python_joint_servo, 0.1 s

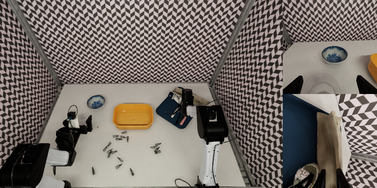R joints 1 126 73 19 14 -66, 567 -338 45, 80 -24 -55, 44 -37 82, 19. L joints 0 89 13 68 4 0, 373 293 130, 99 -7 -15, -7 -100 1, 93. Camera -101 -35 882, 65 -1 -76, -1 -100 -1
right.servo_j([0.023, 2.196, 1.272, 0.327, 0.250, -1.161])
right.gripper.move(0.019)
left.servo_j([-0.007, 1.551, 0.228, 1.186, 0.066, 0.007])
left.gripper.move(0.093)

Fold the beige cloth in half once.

right.servo_j([0.019, 2.199, 1.269, 0.327, 0.240, -1.167])
right.gripper.move(0.018)
